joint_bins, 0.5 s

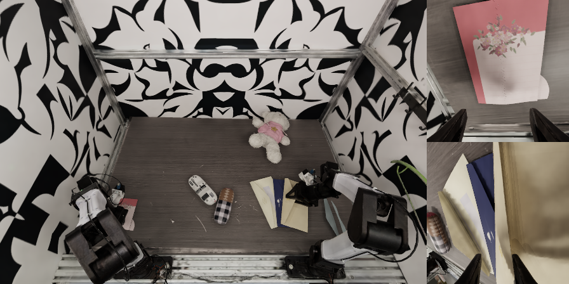R joints -15 89 45 -46 -34 3, 251 -274 52, 16 53 -83, -25 -79 -56, 31. L joints 41 76 42 -50 -4 51, 157 450 52, 2 9 -100, -18 -98 -10, 69. Camera -123 66 904, 62 -1 -78, 0 -100 1

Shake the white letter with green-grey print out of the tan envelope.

129 129 125 135 126 130 93 128 128 128 128 128 128 205
